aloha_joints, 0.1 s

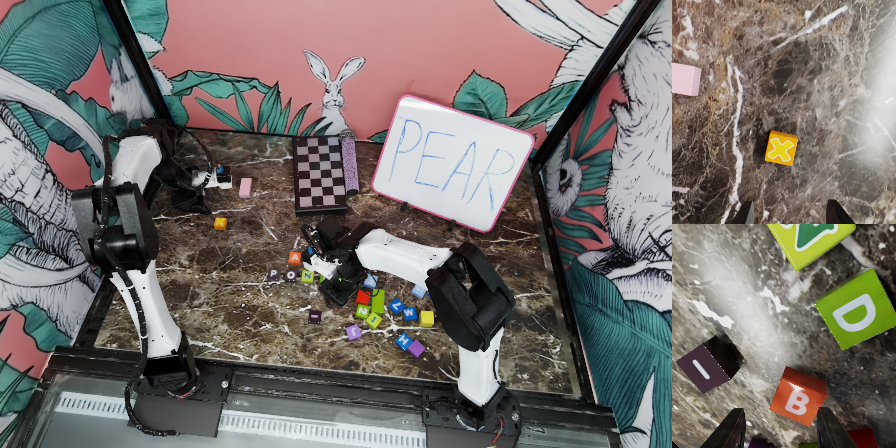R joints 50 111 76 -50 -12 -6, 212 -1 41, -11 19 -97, 81 -55 -20, 41. L joints 15 118 99 -70 20 88, 398 345 109, 8 -33 -94, -97 -26 1, 40. Camera -140 -20 920, 54 4 -84, 10 -100 2
[0.260, 2.058, 1.723, -1.219, 0.344, 1.539, 0.43, 0.871, 1.944, 1.322, -0.877, -0.201, -0.104, 0.44]

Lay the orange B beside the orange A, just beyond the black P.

[0.260, 2.058, 1.723, -1.219, 0.344, 1.539, 0.43, 0.836, 1.889, 1.263, -0.816, -0.286, -0.763, 0.45]
